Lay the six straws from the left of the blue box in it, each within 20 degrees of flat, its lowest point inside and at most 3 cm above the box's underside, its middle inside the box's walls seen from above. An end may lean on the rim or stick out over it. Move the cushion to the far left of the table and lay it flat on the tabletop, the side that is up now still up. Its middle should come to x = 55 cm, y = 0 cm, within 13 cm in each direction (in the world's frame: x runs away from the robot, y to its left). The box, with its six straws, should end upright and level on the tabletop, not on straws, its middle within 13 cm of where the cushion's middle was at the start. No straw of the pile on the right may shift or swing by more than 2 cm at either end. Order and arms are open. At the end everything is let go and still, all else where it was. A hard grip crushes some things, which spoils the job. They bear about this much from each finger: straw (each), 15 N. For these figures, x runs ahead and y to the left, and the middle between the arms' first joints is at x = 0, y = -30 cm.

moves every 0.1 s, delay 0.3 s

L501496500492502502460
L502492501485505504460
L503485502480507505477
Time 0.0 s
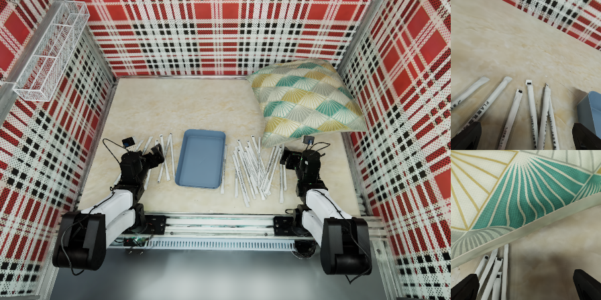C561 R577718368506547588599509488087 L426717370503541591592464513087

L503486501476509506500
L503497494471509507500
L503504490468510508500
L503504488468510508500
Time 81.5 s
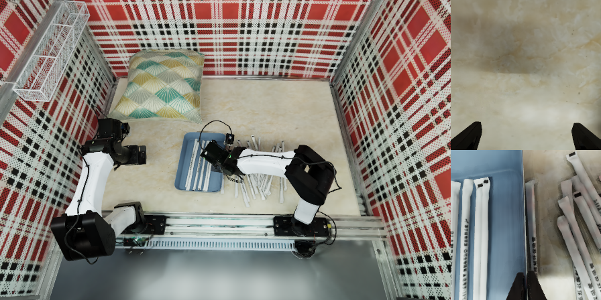C561 R501723356488586549598519490002 L415706354498593536600500506086

hold
hold
hold
hold
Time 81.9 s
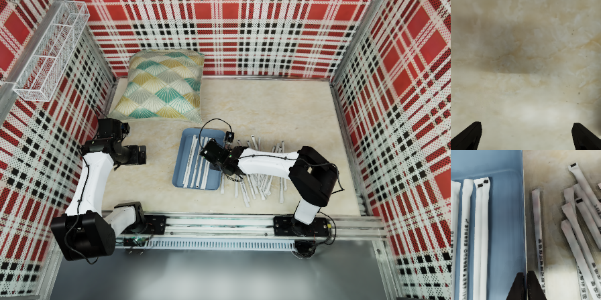C561 R500720357487585551597521490002 L415706354498593536600500506086

R514501500
R529501500
R543502499
R550504501
R548506501
R543508501498496500499
R541508503498495500499
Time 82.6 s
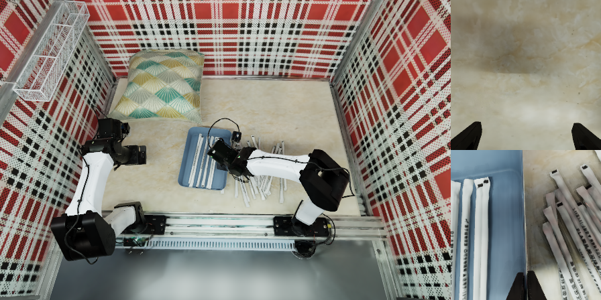C561 R511719357488584553597521488002 L415706354498593536600500506086

R540508507498495500499
R538507509498495500499
R536508513498494500499
R533508516498493500499
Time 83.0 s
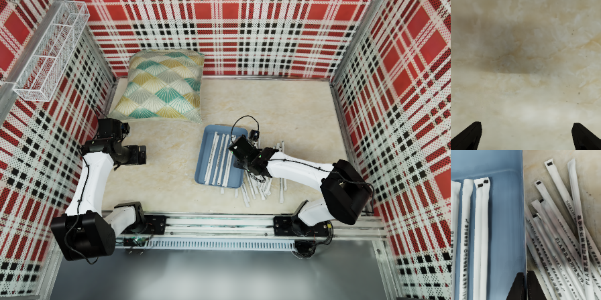C561 R524718358489584553597521486001 L415706354498593536600500506086

R531509518498492500499
R528508521498492501499
R525507523498491501499
R523507525498491502499
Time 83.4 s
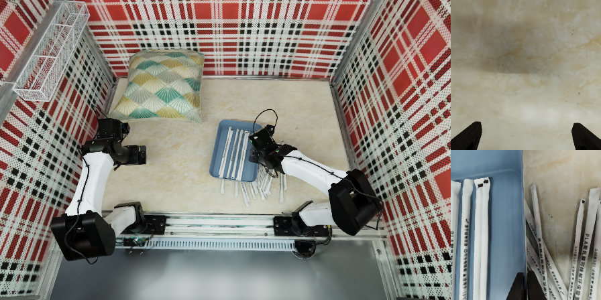C561 R540718365491584553596520483001 L415706354498593536600500506086

R521506528498491502499
R520502532500491503499
R519500534501491503499
R519500535502491503499
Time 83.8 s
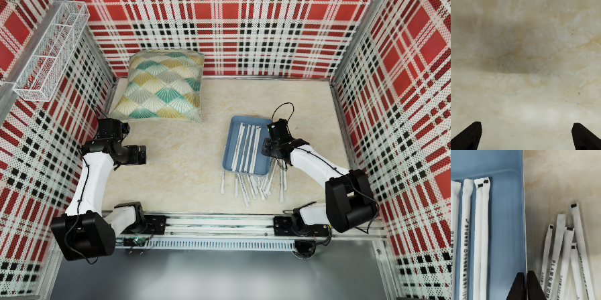C561 R553720372493586550597519482001 L415706354498593536600500506086

R520501534501492503499
R520501533501492504499
R521501533501492504499
R521502533501492504499
